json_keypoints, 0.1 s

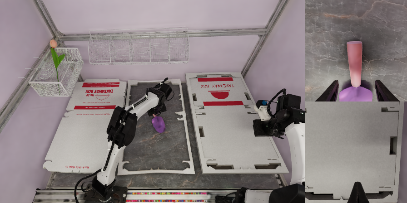R 278 -366 211, 34 3 -94, 8 -100 0, 0. L 458 107 51, 30 14 -94, 44 -90 0, 61. Camera -93 46 876, 60 8 -79, 9 -100 -3
{"right": {"points": [238.2, -369.1, 323.6, 277.6, -355.6, 210.6, 279.2, -375.5, 210.5]}, "left": {"points": [421.7, 89.9, 164.4, 475.5, 70.8, 51.4, 440.1, 143.6, 51.2]}}

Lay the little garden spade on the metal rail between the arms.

{"left": {"points": [419.7, 88.7, 149.0, 472.6, 74.9, 35.8, 438.2, 141.1, 36.3]}}
